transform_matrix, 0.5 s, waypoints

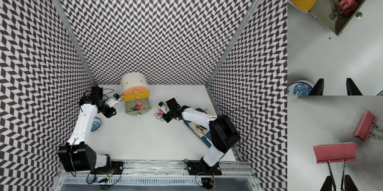R 342 -88 61, 33 32 -89, 67 -74 -1, 19. L 296 278 207, 31 -28 -91, -64 -77 1, 31. Camera -103 64 880, 63 1 -78, 1 -100 -1
right matrix: 0.664 0.670 0.331 0.342 0.591 -0.742 0.316 -0.088 0.458 -0.014 -0.889 0.061; gripper: 0.019
left matrix: 0.700 -0.643 0.311 0.296 -0.581 -0.766 -0.276 0.278 0.415 0.012 -0.910 0.207; gripper: 0.031

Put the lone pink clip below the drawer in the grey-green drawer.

right matrix: 0.309 0.873 0.376 0.356 0.773 -0.461 0.435 -0.042 0.554 0.157 -0.818 0.134; gripper: 0.004
left matrix: 0.700 -0.643 0.311 0.296 -0.582 -0.765 -0.274 0.278 0.414 0.011 -0.910 0.207; gripper: 0.032
